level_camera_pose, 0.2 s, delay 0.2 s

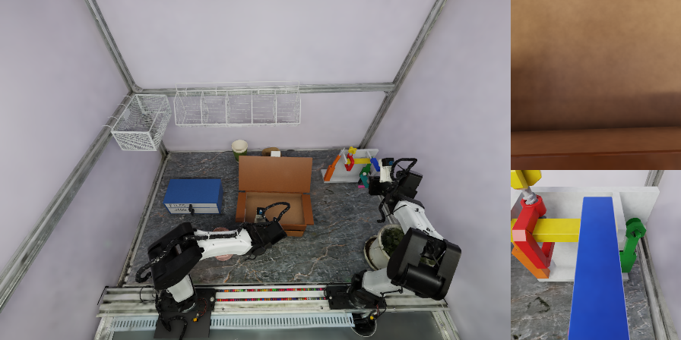R 486 706 525, -1 51 86, 100 0 2, 12. L 8 842 341, 3 84 55, 100 2 -8, 0. Camera 888, -1 77 63, 100 1 0
R621677381499551586600500502012 L502711335503584555600502492000

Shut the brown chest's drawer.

R621677381499551586600500502000 L503710338503582557600501494000
